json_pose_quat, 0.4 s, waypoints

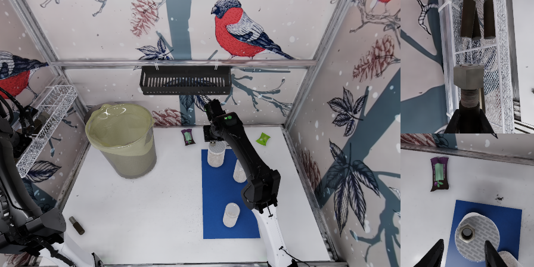R 526 -91 196, 51 9 -86, 14 -99 -2, 49. L 307 548 402, 38 57 -73, -9 -76 -64, 21. Camera -83 -33 894, 67 0 -75, 0 -100 0
{"right": {"position": [0.526, -0.091, 0.196], "rotation": [0.029, -0.961, -0.064, -0.266], "gripper": 0.049}, "left": {"position": [0.307, 0.548, 0.402], "rotation": [0.326, -0.924, 0.106, -0.167], "gripper": 0.021}}

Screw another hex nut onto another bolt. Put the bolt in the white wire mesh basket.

{"right": {"position": [0.528, -0.091, 0.196], "rotation": [0.030, -0.961, -0.062, -0.268], "gripper": 0.051}, "left": {"position": [0.303, 0.555, 0.390], "rotation": [0.321, -0.931, 0.102, -0.139], "gripper": 0.000}}
